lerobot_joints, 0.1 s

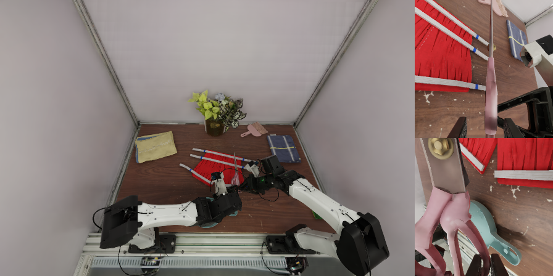R joints 24 72 45 -36 -38 36, 213 -97 135, 8 70 -70, 0 -71 -71, 7. L joints -76 84 50 -5 -37 -74, 198 -49 170, 73 -45 -51, -3 -77 64, 32. Camera -98 64 895, 63 0 -78, 0 -100 0
{"right_j1.pos": 23.5, "right_j2.pos": 72.0, "right_j3.pos": 45.1, "right_j4.pos": -35.8, "right_j5.pos": -37.7, "right_j6.pos": 35.8, "right_grip.pos": 8, "left_j1.pos": -76.0, "left_j2.pos": 83.8, "left_j3.pos": 50.1, "left_j4.pos": -5.0, "left_j5.pos": -36.8, "left_j6.pos": -73.7, "left_grip.pos": 34}

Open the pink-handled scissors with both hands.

{"right_j1.pos": 23.5, "right_j2.pos": 72.0, "right_j3.pos": 45.1, "right_j4.pos": -35.8, "right_j5.pos": -37.7, "right_j6.pos": 35.8, "right_grip.pos": 0, "left_j1.pos": -75.1, "left_j2.pos": 85.2, "left_j3.pos": 50.2, "left_j4.pos": -2.0, "left_j5.pos": -37.3, "left_j6.pos": -71.1, "left_grip.pos": 33}
